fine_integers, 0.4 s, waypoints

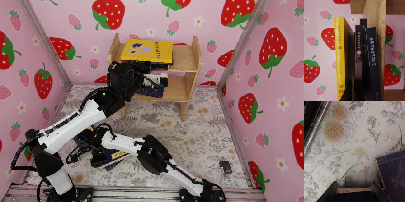R 155 228 39, -17 35 -92, 90 43 -1, 57. L 408 -45 468, 91 -41 -2, -1 1 -100, 6. Camera -120 -62 872, 64 0 -77, 1 -100 1
15542,22806,3874,-14904,-23490,-2984,5718,40799,-4532,46838,-9884,15262,-14975,574

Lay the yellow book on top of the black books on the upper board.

15518,22983,909,-14831,-23297,-2859,5742,40807,-4542,46763,-9877,15276,-14937,520
